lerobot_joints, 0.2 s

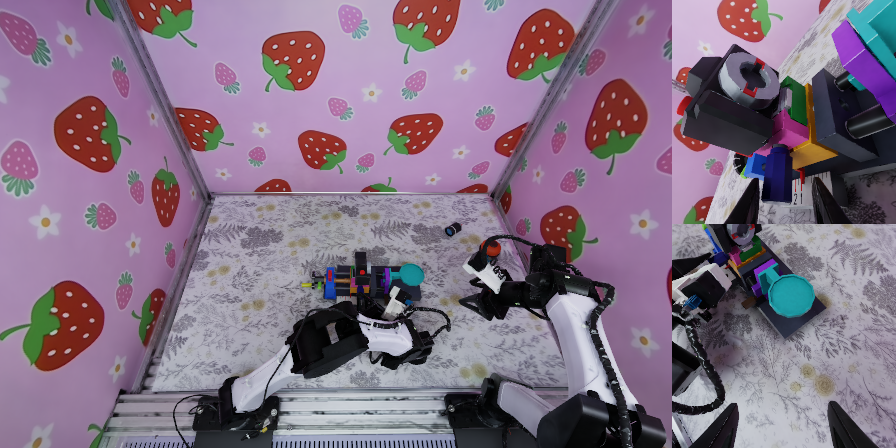R joints -18 61 52 -63 -39 -63, 231 -272 182, 42 52 -74, 77 -63 -1, 63. L joints -73 136 90 -63 -79 -55, 270 -18 72, 92 35 -18, 6 -58 -81, 37. Camera -123 66 883, 64 0 -77, -1 -100 0
{"right_j1.pos": -18.0, "right_j2.pos": 61.5, "right_j3.pos": 52.5, "right_j4.pos": -63.4, "right_j5.pos": -38.6, "right_j6.pos": -62.8, "right_grip.pos": 68, "left_j1.pos": -72.9, "left_j2.pos": 136.4, "left_j3.pos": 89.9, "left_j4.pos": -63.2, "left_j5.pos": -79.3, "left_j6.pos": -54.6, "left_grip.pos": 40}

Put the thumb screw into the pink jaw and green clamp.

{"right_j1.pos": -18.0, "right_j2.pos": 61.5, "right_j3.pos": 52.5, "right_j4.pos": -63.4, "right_j5.pos": -38.6, "right_j6.pos": -62.8, "right_grip.pos": 68, "left_j1.pos": -73.9, "left_j2.pos": 130.6, "left_j3.pos": 84.2, "left_j4.pos": -49.9, "left_j5.pos": -79.1, "left_j6.pos": -55.6, "left_grip.pos": 39}
